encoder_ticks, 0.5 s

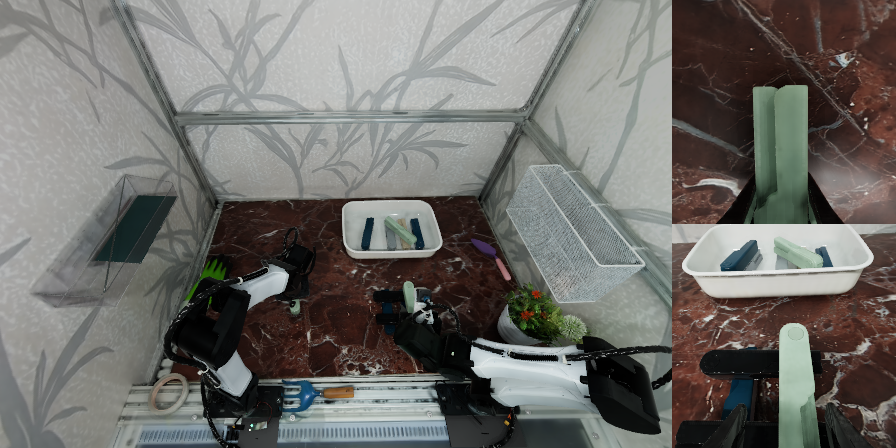R joints 66 61 20 -11 52 48, 213 -157 95, 87 2 -50, 1 -100 -3, 53. L joints -24 95 51 -32 -11 -31, 306 201 25, 29 7 -95, 15 -99 -3, 30. Camera -121 61 882, 64 0 -77, -1 -100 -1
2795,2743,2276,1917,2640,2591,53,1777,3130,2634,1689,1928,1691,30

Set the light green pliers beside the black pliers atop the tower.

2626,2619,2422,1705,2497,2438,54,1637,3115,2805,1496,1901,1569,27
